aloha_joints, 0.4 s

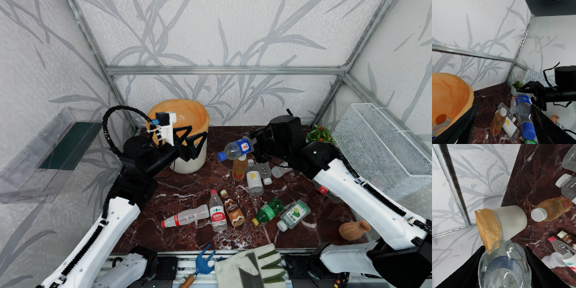R joints 34 83 83 -35 0 92, 358 -69 315, 69 46 -56, -49 -27 -83, 59. L joints -17 60 54 11 27 -22, 327 121 401, 72 -70 5, -67 -66 35, 80. Camera -49 59 795, 64 0 -77, -1 -100 0
[-0.288, 1.054, 0.940, 0.186, 0.476, -0.388, 0.88, 0.589, 1.443, 1.454, -0.610, 0.000, 1.613, 0.65]

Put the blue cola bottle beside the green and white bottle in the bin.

[-0.281, 1.060, 0.760, 0.651, 0.553, -0.474, 0.88, 0.670, 1.509, 1.523, -0.369, 0.077, 1.771, 0.20]
